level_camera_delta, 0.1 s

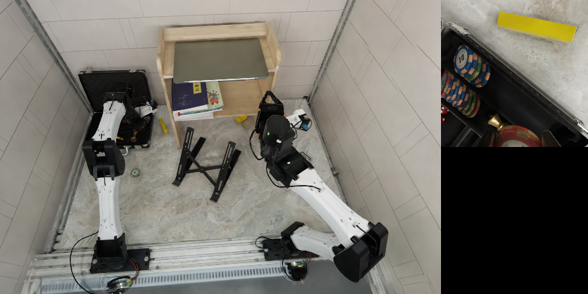R 144 543 543, 6 -3 100, 2 -100 -3, 52. L -364 869 717, 8 95 31, 61 19 -77, 37. Camera 956, 0 83 56, 100 0 0

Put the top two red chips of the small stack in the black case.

R500500500500500500501 L501530501496503497463
